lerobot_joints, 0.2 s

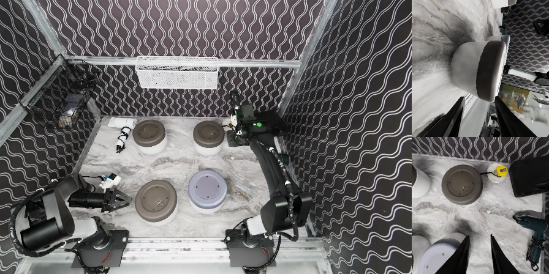R joints 10 82 85 -62 0 2, 345 -245 243, 51 8 -86, 15 -99 -1, 34. L joints 27 74 29 -81 57 44, 122 208 109, 10 -89 -44, 3 -44 90, 49. Camera -153 -94 885, 62 -3 -78, -1 -100 3
{"right_j1.pos": 9.9, "right_j2.pos": 81.7, "right_j3.pos": 84.6, "right_j4.pos": -62.0, "right_j5.pos": 0.4, "right_j6.pos": 1.5, "right_grip.pos": 37, "left_j1.pos": 27.4, "left_j2.pos": 74.4, "left_j3.pos": 28.6, "left_j4.pos": -81.3, "left_j5.pos": 57.0, "left_j6.pos": 43.8, "left_grip.pos": 53}

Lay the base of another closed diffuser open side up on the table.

{"right_j1.pos": 9.9, "right_j2.pos": 81.7, "right_j3.pos": 84.6, "right_j4.pos": -62.0, "right_j5.pos": 0.4, "right_j6.pos": 1.5, "right_grip.pos": 36, "left_j1.pos": 27.0, "left_j2.pos": 74.2, "left_j3.pos": 28.5, "left_j4.pos": -83.0, "left_j5.pos": 58.1, "left_j6.pos": 43.3, "left_grip.pos": 54}
